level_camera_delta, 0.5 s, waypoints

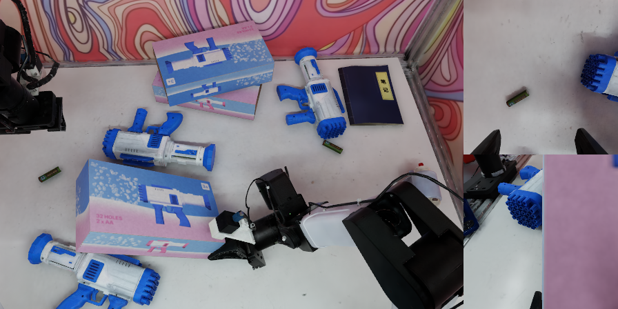R -23 758 195, -88 38 -29, -25 17 96, 2. L -363 638 416, -2 98 20, 99 0 10, 65. Camera 795, 1 87 49, 100 -2 0

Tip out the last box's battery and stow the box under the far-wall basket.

R497492500502501529498 L500500500500500500501
